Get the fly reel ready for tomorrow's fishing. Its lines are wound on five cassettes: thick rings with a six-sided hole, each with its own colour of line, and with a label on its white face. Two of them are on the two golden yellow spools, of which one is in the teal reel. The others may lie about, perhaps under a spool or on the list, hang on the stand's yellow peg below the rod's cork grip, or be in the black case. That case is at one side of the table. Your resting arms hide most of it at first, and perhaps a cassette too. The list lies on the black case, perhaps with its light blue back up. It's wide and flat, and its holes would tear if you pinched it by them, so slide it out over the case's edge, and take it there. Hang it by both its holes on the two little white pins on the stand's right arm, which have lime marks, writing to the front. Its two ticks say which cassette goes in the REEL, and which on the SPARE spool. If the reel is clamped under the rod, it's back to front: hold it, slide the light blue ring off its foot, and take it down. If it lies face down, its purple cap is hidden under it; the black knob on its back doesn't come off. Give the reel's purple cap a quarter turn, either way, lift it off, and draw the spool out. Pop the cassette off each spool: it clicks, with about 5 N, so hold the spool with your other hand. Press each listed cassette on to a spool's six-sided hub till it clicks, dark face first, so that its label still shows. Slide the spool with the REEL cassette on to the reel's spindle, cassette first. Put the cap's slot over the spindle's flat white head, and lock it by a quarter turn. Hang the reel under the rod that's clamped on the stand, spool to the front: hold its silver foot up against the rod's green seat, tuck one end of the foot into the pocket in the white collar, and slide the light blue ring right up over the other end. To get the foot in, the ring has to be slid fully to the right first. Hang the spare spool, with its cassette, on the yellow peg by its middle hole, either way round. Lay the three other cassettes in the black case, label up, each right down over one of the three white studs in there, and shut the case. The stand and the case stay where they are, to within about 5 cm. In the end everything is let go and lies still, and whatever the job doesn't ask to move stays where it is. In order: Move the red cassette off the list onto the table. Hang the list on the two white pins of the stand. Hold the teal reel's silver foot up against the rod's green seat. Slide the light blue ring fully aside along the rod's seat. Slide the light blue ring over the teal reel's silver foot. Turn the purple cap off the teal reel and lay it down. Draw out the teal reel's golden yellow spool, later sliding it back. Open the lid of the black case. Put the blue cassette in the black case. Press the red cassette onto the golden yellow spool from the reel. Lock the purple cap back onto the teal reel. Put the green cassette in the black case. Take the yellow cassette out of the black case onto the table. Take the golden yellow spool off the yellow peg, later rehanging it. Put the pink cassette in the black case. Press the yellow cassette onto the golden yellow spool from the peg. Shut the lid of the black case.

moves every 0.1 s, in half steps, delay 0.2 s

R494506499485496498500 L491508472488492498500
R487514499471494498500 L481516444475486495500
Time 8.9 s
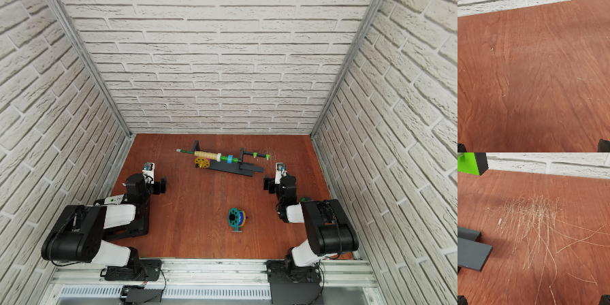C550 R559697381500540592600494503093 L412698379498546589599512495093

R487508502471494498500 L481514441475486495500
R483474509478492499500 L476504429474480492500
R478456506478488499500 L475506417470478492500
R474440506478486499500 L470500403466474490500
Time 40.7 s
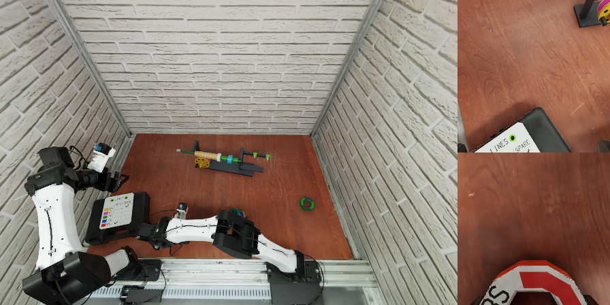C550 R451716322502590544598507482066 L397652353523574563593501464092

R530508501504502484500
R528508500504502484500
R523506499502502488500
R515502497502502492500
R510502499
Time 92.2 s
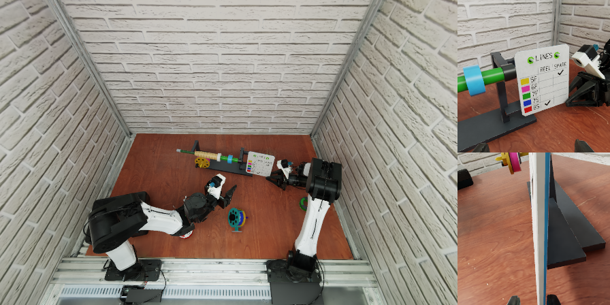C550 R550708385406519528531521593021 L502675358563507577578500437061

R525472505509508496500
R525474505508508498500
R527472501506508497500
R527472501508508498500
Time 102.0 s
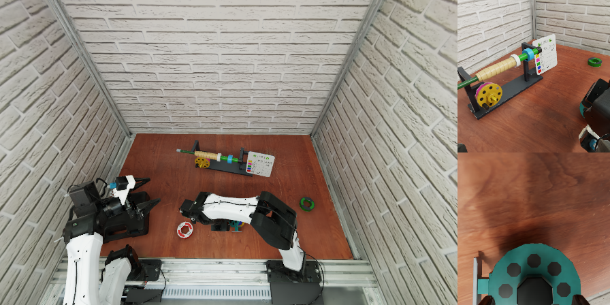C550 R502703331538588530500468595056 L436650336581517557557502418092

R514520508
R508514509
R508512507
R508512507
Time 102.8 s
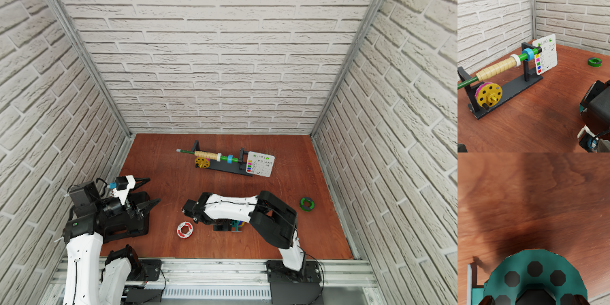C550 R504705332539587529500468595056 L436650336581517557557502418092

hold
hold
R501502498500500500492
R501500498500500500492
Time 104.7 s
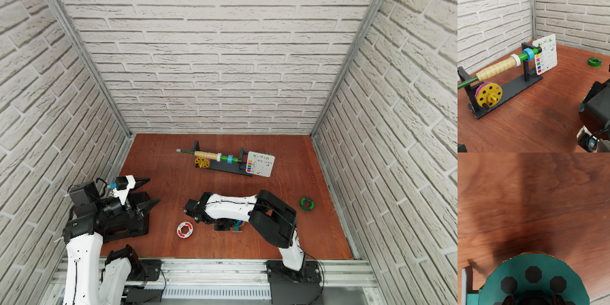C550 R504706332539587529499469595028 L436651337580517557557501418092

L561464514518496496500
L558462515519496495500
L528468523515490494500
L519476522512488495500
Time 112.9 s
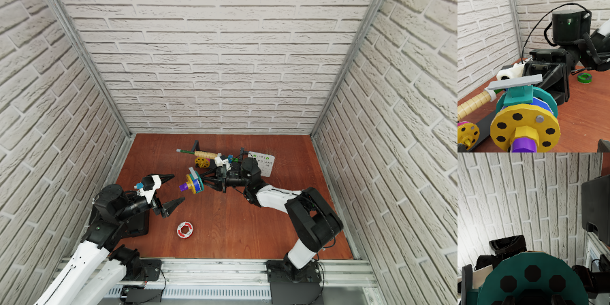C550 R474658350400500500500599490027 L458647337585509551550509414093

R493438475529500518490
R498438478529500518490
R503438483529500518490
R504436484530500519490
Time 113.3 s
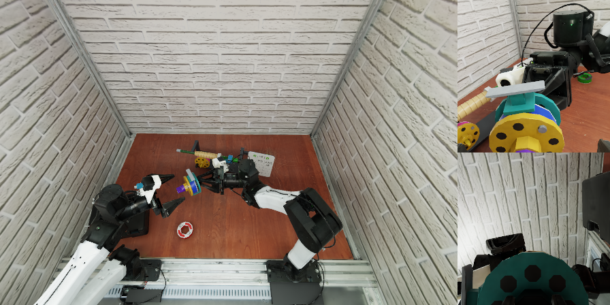C550 R472658349400500500500599489028 L458647337585509551550509414093

R505436482530500519490
R504440481529498518490
R503448486525498516490
R503466490520500514490
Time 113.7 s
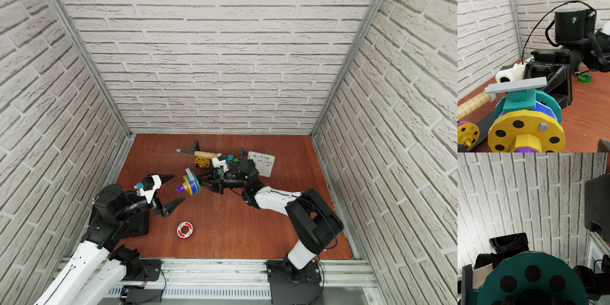C550 R472654348400497500497600493028 L458647337585509551550509414093

R503480495513500510490
R502486497510500506490
R500488500507500504490
R500492500
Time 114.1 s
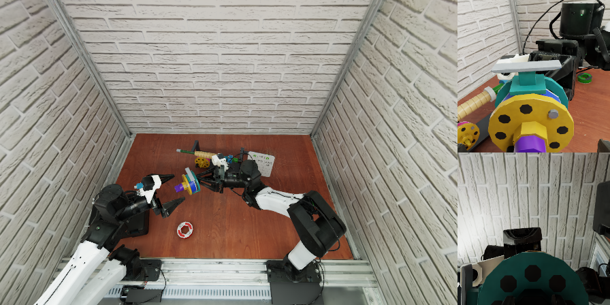C550 R472651347400493499493600500028 L458647337585509551550509414093

R500494500
hold
hold
hold
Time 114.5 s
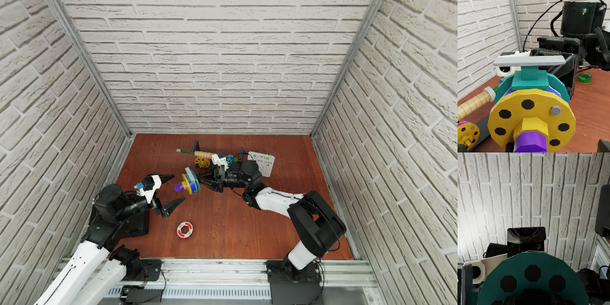C550 R472650347400492499492600502028 L458647337585509551550509414093

L508496509501498498500
L514490520505496496500
L530494528503496495500
L535496536501496494500
L527494529503496495500
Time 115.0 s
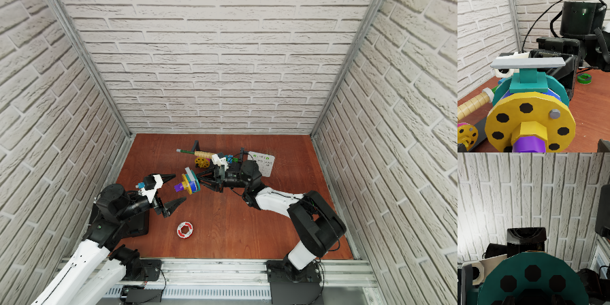C550 R472650347400492499492600502028 L461647338586509551550509414093

L524494527503496495500
L522492522505496496500
L523488515506500494500
L519490515505500496500
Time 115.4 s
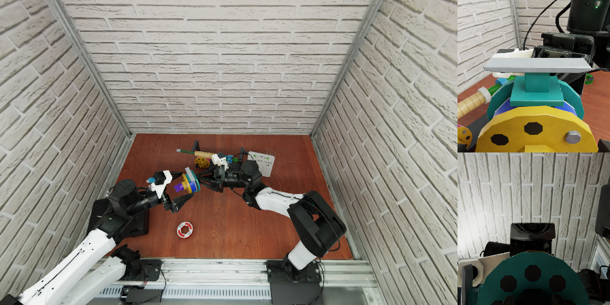C550 R472650347400492499492600503028 L466649342586511551550506414093

L517490514505498496500
L516490512505498496500
L517492510504500497500
L515494511
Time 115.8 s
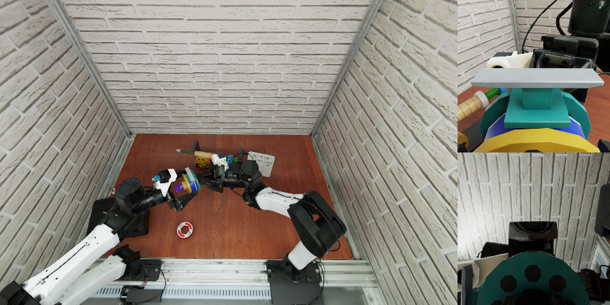C550 R472650347400492499492600502028 L469650343586510550550506414093

L516496509501502498500
L512496507
L509494505
L505492503
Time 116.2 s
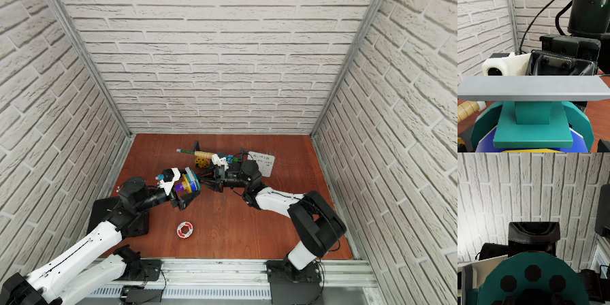C550 R472650347400492499492600502028 L471651345586511550550505413093

L504490500
L504490500
L504492500
L502494501
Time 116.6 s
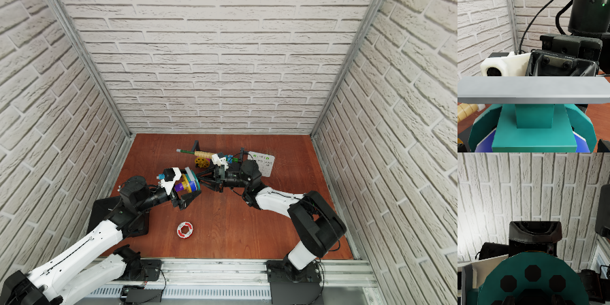C550 R472650347400492499492600502028 L471651345586511550549505413093

L501496503
hold
hold
L500500500500498500492
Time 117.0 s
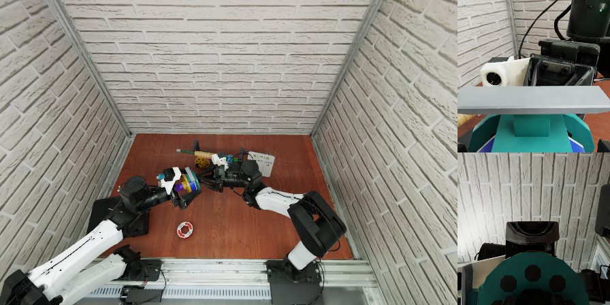C550 R472650347400492499492600502028 L471650345586509550549506413093

L500500500500498500492
L500500500500500500484
L498500499500500500484
L498500499500500500484
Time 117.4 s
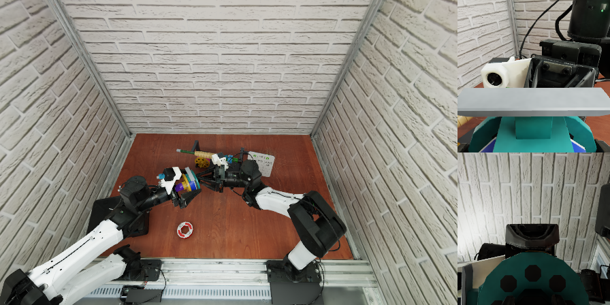C550 R472650347400492499492600502028 L471650345586509550550505413080

L498500499500500500484
L498500499500500500492
L498500499500500500492
L500500500500500500492
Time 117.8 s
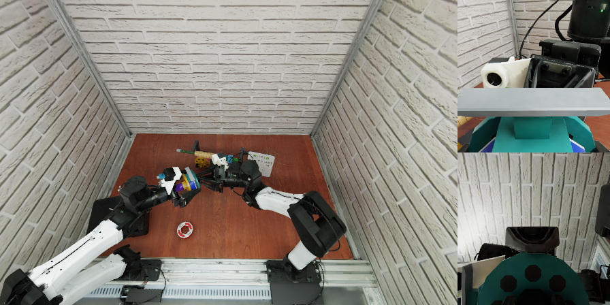C550 R472650347400492499492600502028 L471650345586509550550505413079

hold
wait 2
R500500500500500500530
R500500500500500500530
R500502500500500500520
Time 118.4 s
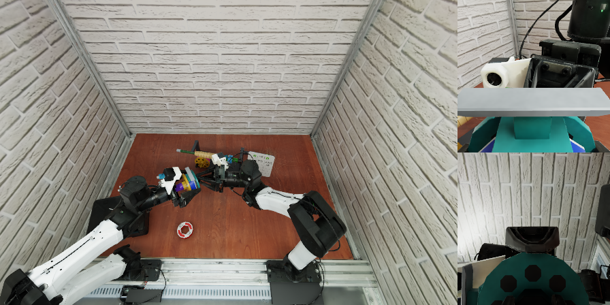C550 R472650347400492499492600502036 L471650345586510550550505413079

R499516502 L500494500
R499520502493500496500 L500494500
R499520502493500496500 L500494500
R499520502495500497500 L500494500
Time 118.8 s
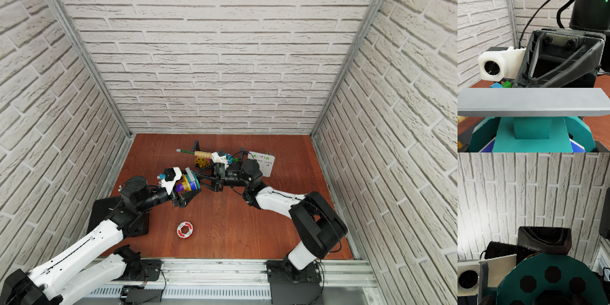C550 R472647346400490499490599505056 L471650345586511550550505413079

R500520500495498497500 L500494500
R512520500495498497500 L500494500
R523522499495498497500 L500496500
R545526505493502496500 L498492503504498497490
R563524510491506495500 L496490507505496498490
R571524524485520494500 L494498519508484498490
R572518531482530495500 L494506531511472497490
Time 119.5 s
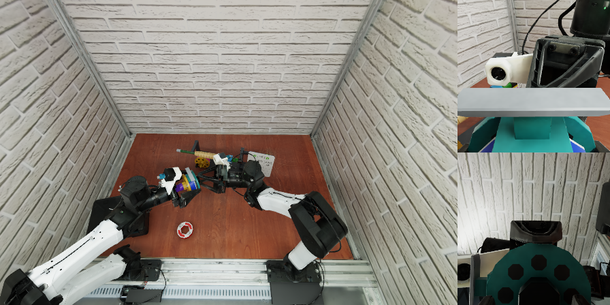C550 R477652347400492500492600501056 L471650345586510550550505413079

R559520538477538492500 L496524544513460498490
R550530546472544489500 L498546552510450499490
R542538551467548489500 L496558560510444499490
R542544556466550488500 L491556561513440498490
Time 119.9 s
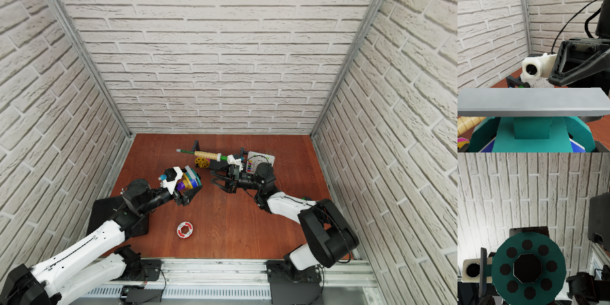C550 R486653351401495515494600496056 L472653349579507561561509421079

R545550558464552487500 L486546561514440496490
R549550560464552487500 L485536558516440495490
R550548558464552487500 L485532556519440495490
R551550556466554488500 L484536553519440495490
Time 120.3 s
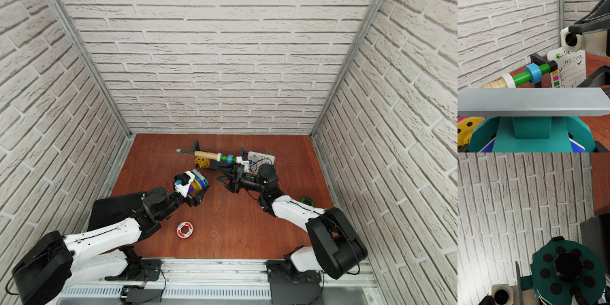C550 R491657358407503536497599484056 L475667357561510579578512438079

R552550555466554488500 L483542550517440498490
R555548554466554488500 L482542547516440500490
R553544548467550489500 L492532546514448499490
R547536543472544489500 L500522541515458497490
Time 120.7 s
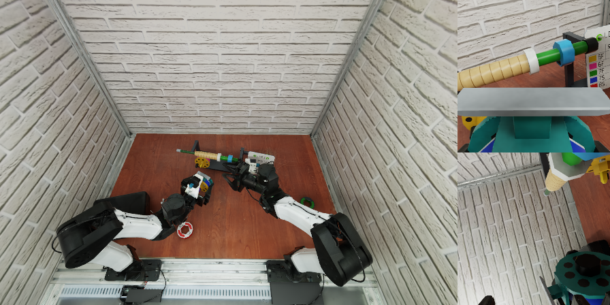C550 R497662365418514556497596471056 L475680363539511592590518460079

R539522536479538493500 L503518531512468500490
R530506528487528495500 L498512520509478500490
R527502529487528495500 L495504509506486501490
R527502529487528495500 L494498503504490500490
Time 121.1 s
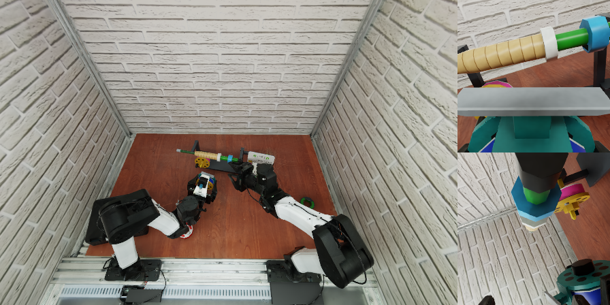C550 R503668370430525567495592460056 L477686369523507597595520476079

R527504529487528495500 L497500501503494502490
R520504521489522496500 L500504500
R517508519489520496500 L501508498
R515508518489518496500 L501512498499500506490
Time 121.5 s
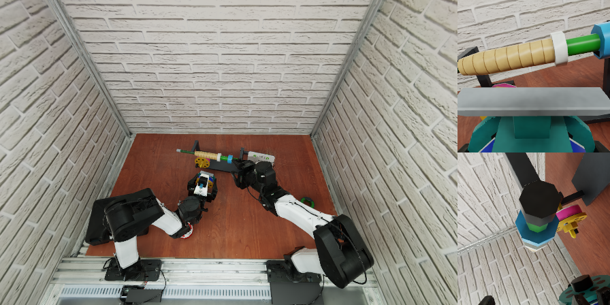C550 R506669374438530573492590457056 L476684370519504598596518480079

R514508520489518496500 L503510499499500506490
R516512521489518496500 L503506499
R514516520488518493500
R513516517488516493500
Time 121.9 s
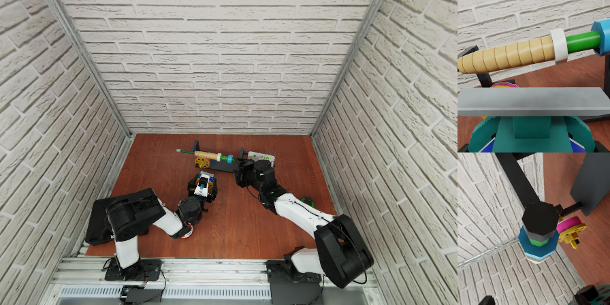C550 R508669376444532576490588455056 L476685369519504598596520481079

R509512512491512495500
R508508507493510496500
R506508506495506497500
R504508505495504497500
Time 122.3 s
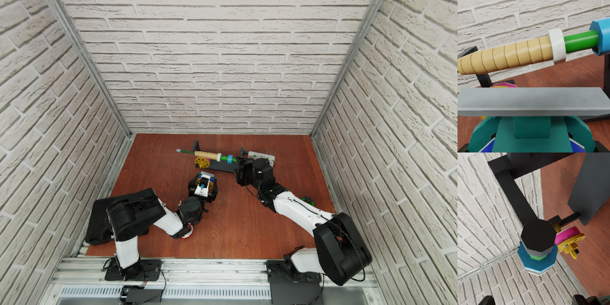C550 R509670377448535578488587453056 L476685369519504598596521480079

R503506504497504498500
R503504504
R503502504
hold
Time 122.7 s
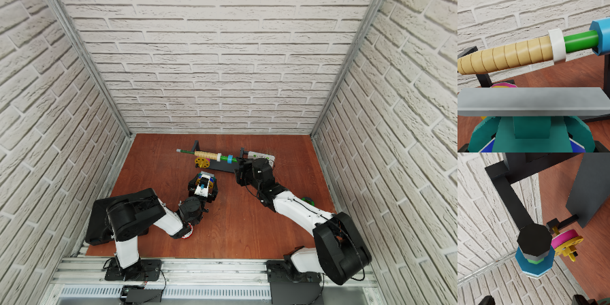C550 R509671377450537578488587451056 L476685369519504598596521480079

hold
hold
hold
hold
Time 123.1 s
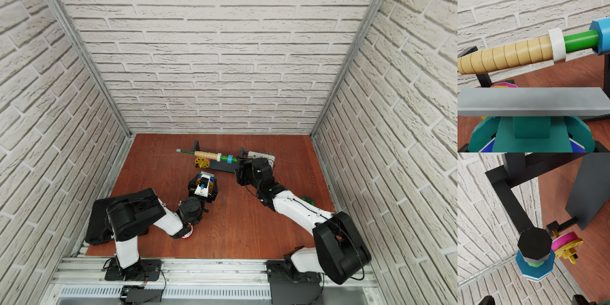C550 R510671378450538578488586451056 L476685369519504598596521480079

hold
R496502507
R491502516502500501500
R484506528
R480506535
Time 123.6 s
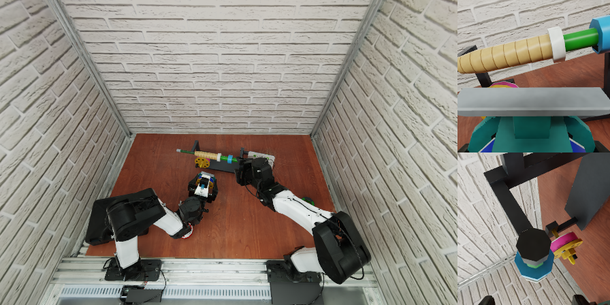C550 R509672379451539578489586450056 L476685369519505598596521480079

R484498528505502503500
R485494523507502504500
R485490522507502504500
R487490523507500504500
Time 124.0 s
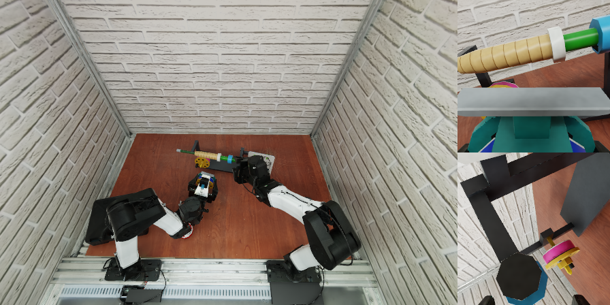C550 R507676382451541577489585449056 L476685369519505598596521480079

R488494521505500503500
R490494517505500503500
R490494517505500503500
R490494517
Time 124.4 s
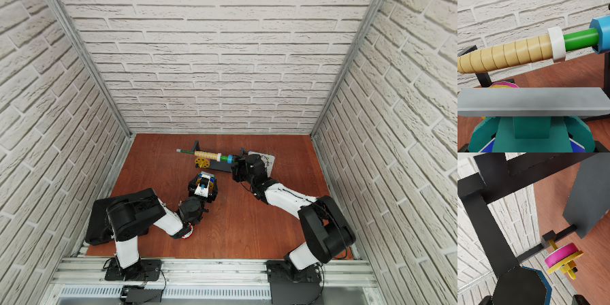C550 R505676385451540577489585449056 L476685369519505598596521480079

R490496517
R491496516
R493492512
R496490507
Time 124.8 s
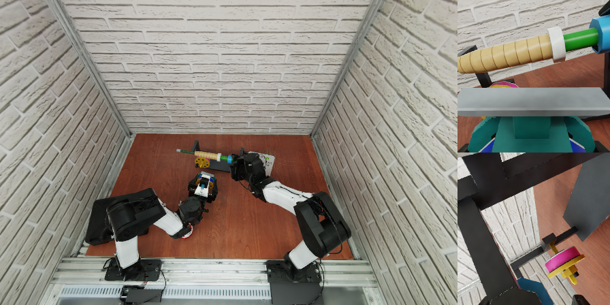C550 R504678387451540577489585449056 L476685369519505598596521480079

R497486505
R497486505
R497488505
R495488504
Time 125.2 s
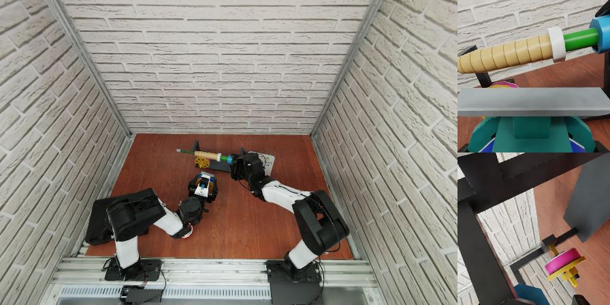C550 R504678388451540578489585449056 L476685369519505598596521480079

R496490503
R499494502
hold
hold
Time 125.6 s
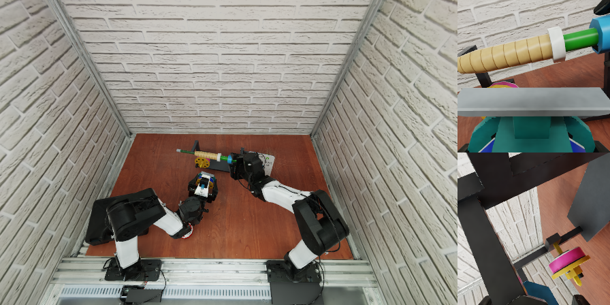C550 R503676388451538578488586451056 L476685369519505598596521480079

hold
R500502500498500499495
R500504500498500499495
R500504500498500499494
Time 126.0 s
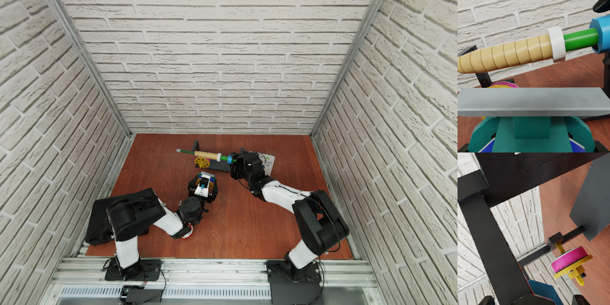C550 R503676388451537578488586451055 L476685369519505598596521480079

R501504498498500499494
R501504498498500499494
R501502498498500499494
R501504498498500499494
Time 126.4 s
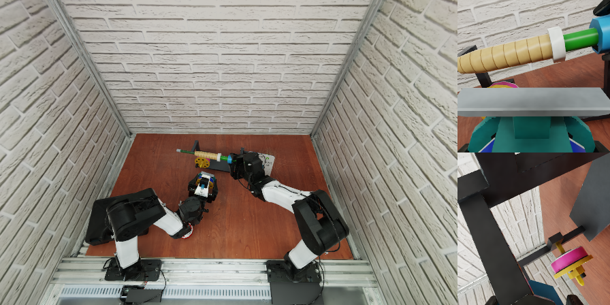C550 R503676388451537578488586451046 L476685369519505598596521480079

R501504498498500499494
R501502498498500499494
R500502500498500499494
R500500500500500500494
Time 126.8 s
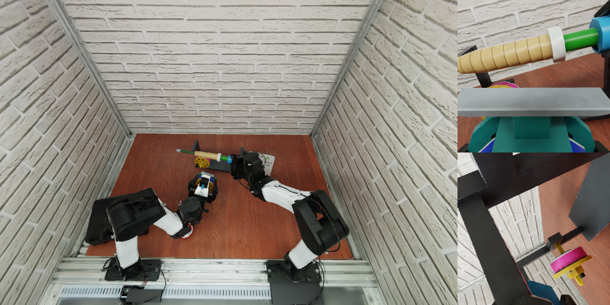C550 R503676388451538578488586451039 L476685369519505598596521480079

R500500500500500500495
R500500500500500500507
hold
hold
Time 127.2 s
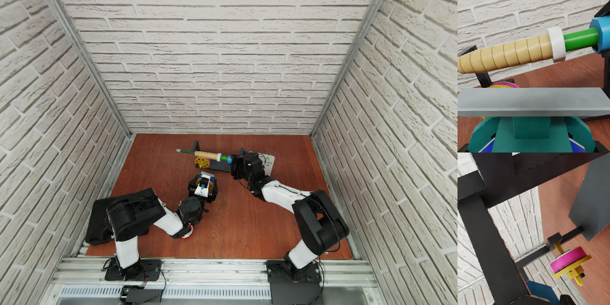C550 R503676388451538578488586451039 L476685369519505598596521480079

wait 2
R503500499
R505500498
R511500497
R516502495
R520502493
R519502490
R526502490
R532502488
R535502487
R535502487
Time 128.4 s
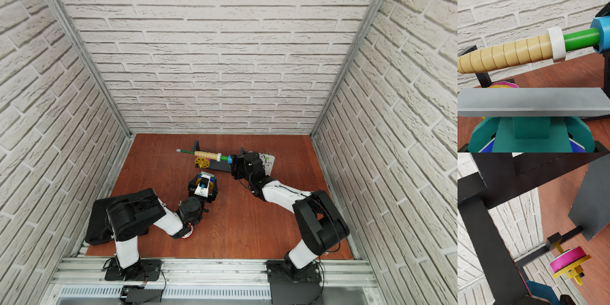C550 R504676388450538578488586451039 L476685369519505598596521480079

R529502489
R524502490
R518502492
R518502492
